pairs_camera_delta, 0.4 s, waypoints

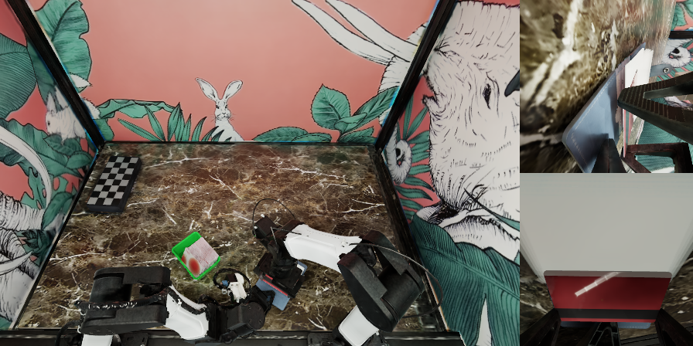R 46 321 840, -11 74 67, 84 43 -33, 85. L 32 348 834, 61 -13 78, 37 -83 -42, 0. Camera 881, 1 -63 -77

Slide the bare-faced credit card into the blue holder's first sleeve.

R: position x=+7 y=-10 z=+13 rotation rx=+3.8 ry=+2.6 rz=-1.5 grip=-3 | L: position x=-4 y=+3 z=+2 rotation rx=-0.2 ry=-1.0 rz=+1.2
